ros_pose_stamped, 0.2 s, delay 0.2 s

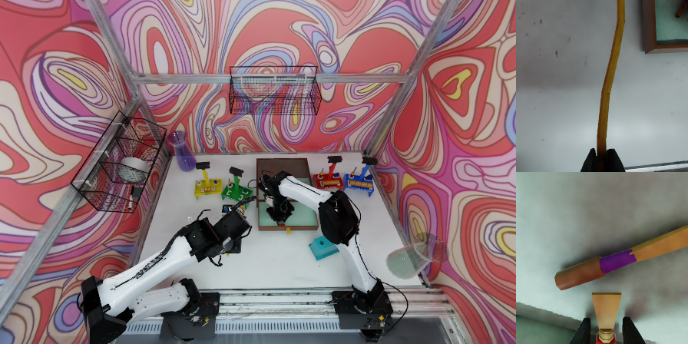R 302 -37 36, -15 -9 -98, 50 -87 0, 24. L 165 159 166, 41 -7 -91, -5 -100 6, 6. Camera -122 58 885, 64 0 -77, -1 -100 -1
right_pose: {position: {x: 0.3019, y: -0.0374, z: 0.0359}, orientation: {x: 0.963, y: 0.255, z: -0.087, w: 0.025}}
right_gripper: {position: 0.0244}
left_pose: {position: {x: 0.1652, y: 0.1585, z: 0.1663}, orientation: {x: 0.977, y: -0.020, z: 0.210, w: 0.033}}
left_gripper: {position: 0.0064}

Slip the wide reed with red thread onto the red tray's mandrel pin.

right_gripper: {position: 0.0051}
left_pose: {position: {x: 0.1651, y: 0.1587, z: 0.1662}, orientation: {x: 0.977, y: -0.020, z: 0.209, w: 0.032}}
left_gripper: {position: 0.0000}
